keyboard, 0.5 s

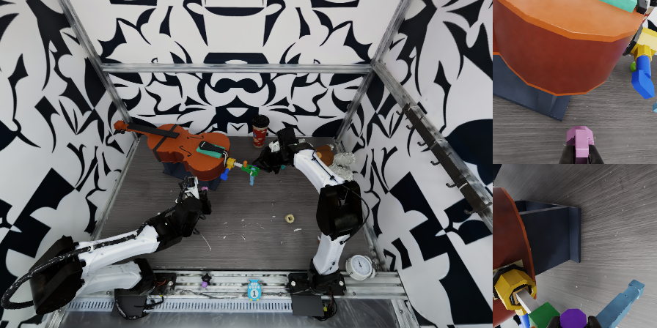R 53 718 555, -67 69 28, 64 73 -25, 15. L -155 731 425, 16 38 91, 97 -23 -8, 6. Camera 897, 1 79 61, 100 -1 0

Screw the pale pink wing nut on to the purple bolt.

R> x15 L> d50 r6 s5 i4 e1 l20 x6
